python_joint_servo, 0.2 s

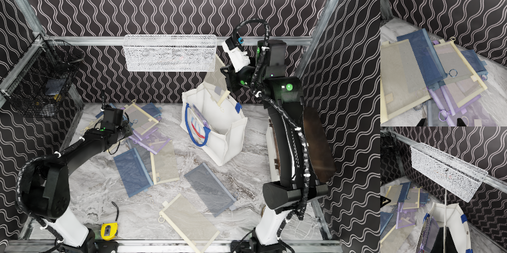R joints 10 102 136 -57 -22 -18, 439 -165 470, 78 51 -36, 59 -80 14, 2. L joints -13 97 67 -16 -11 -33, 458 238 137, 71 6 -70, 32 -91 25, 40. Camera -129 -55 885, 63 0 -78, 0 -100 0
right.servo_j([0.177, 1.783, 2.375, -0.987, -0.379, -0.309])
right.gripper.move(0.002)
left.servo_j([-0.220, 1.702, 1.171, -0.273, -0.199, -0.574])
left.gripper.move(0.040)

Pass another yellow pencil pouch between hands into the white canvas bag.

right.servo_j([0.176, 1.786, 2.393, -0.977, -0.362, -0.307])
right.gripper.move(0.000)
left.servo_j([-0.153, 1.906, 1.444, -0.541, -0.212, -0.678])
